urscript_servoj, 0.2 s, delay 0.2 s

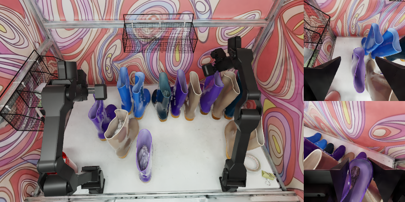R joints -4 121 134 -67 -20 -21, 520 -280 267, 57 30 -76, 42 -90 -4, 40. L joints 2 68 93 -70 0 0, 287 312 348, 71 1 -71, 3 -100 0, 86. Camera -208 43 874, 64 0 -77, -1 -100 -1
servoj([-0.0640, 2.1150, 2.3308, -1.1611, -0.3457, -0.3744]) # right
rq_move(135) # right
servoj([0.0280, 1.1826, 1.6169, -1.2192, 0.0044, 0.0002]) # left
rq_move(0) # left

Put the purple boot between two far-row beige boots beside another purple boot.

servoj([-0.0644, 2.1140, 2.3469, -1.1660, -0.3470, -0.3715]) # right
rq_move(255) # right
rq_move(1) # left
